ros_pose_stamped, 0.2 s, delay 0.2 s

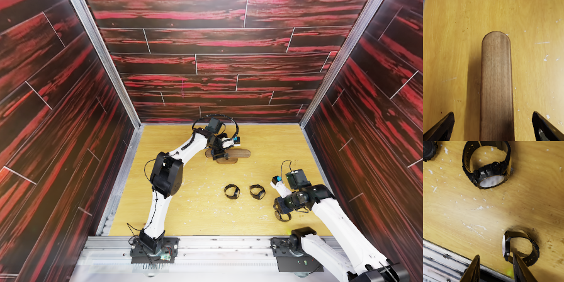R 148 -243 99, 15 21 -97, 36 -92 -14, 32. L 441 -30 125, 20 -60 -77, -97 -1 -24, 85. Camera -107 56 889, 62 0 -78, 0 -100 0
right_pose: {position: {x: 0.1482, y: -0.2432, z: 0.0994}, orientation: {x: -0.976, y: -0.175, z: -0.094, w: 0.090}}
right_gripper: {position: 0.0321}
left_pose: {position: {x: 0.4408, y: -0.0303, z: 0.1255}, orientation: {x: 0.641, y: -0.690, z: 0.306, w: 0.139}}
left_gripper: {position: 0.0851}

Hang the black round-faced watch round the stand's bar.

right_pose: {position: {x: 0.1293, y: -0.2581, z: 0.0905}, orientation: {x: -0.984, y: -0.144, z: -0.073, w: 0.074}}
right_gripper: {position: 0.0316}
left_pose: {position: {x: 0.4414, y: -0.0319, z: 0.1243}, orientation: {x: 0.640, y: -0.692, z: 0.305, w: 0.138}}
left_gripper: {position: 0.0857}
